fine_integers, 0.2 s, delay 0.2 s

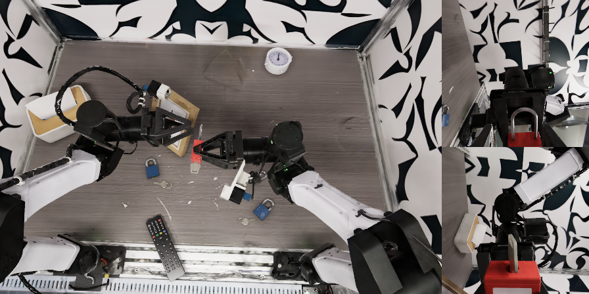R 241 -4 246, -9 100 2, -7 -3 100, 38. L 302 32 242, 5 -100 3, -10 2 99, 45. Camera 66 -47 777, 34 0 -94, 3 -100 1
24132,-364,24582,1807,-21815,-22413,3821,30182,3213,24153,15452,-351,1186,4502

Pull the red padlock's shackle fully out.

25123,-723,23231,554,-21953,-22172,0,29830,3323,23063,15707,170,318,4608
